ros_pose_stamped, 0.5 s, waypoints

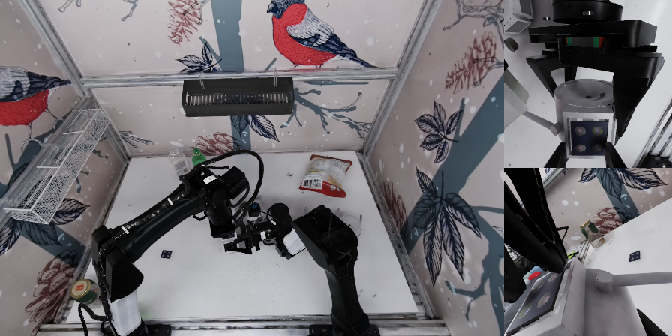R 254 35 124, -26 96 0, 78 21 -59, 78. L 257 40 188, 2 -7 -100, -97 -26 0, 32. Camera -97 -62 895, 65 2 -76, 0 -100 -3
right_pose: {position: {x: 0.2539, y: 0.0352, z: 0.1245}, orientation: {x: -0.583, y: -0.402, z: -0.234, w: 0.667}}
right_gripper: {position: 0.0777}
left_pose: {position: {x: 0.2567, y: 0.0403, z: 0.1879}, orientation: {x: 0.792, y: -0.610, z: 0.027, w: 0.022}}
left_gripper: {position: 0.0322}

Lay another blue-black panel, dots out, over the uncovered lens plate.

right_gripper: {position: 0.0659}
left_pose: {position: {x: 0.2576, y: 0.0396, z: 0.1967}, orientation: {x: 0.801, y: -0.571, z: 0.142, w: 0.111}}
left_gripper: {position: 0.0052}
